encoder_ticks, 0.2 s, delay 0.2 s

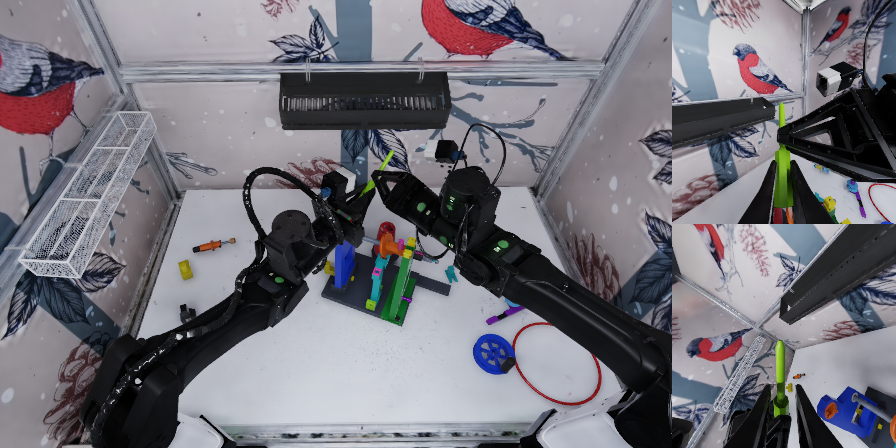R joints 38 83 78 1 1 49, 384 -14 401, 80 60 -9, 33 -55 -76, 26. L joints -35 82 58 35 8 0, 371 13 381, 73 -67 17, -67 -74 -3, 14. Camera -126 71 876, 65 0 -76, -1 -100 0
2478,2994,2930,2064,2061,2606,26,1654,2984,2706,2445,2135,2047,14

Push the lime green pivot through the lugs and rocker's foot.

2479,2954,2902,2053,2063,2606,27,1654,2984,2706,2445,2136,2047,9
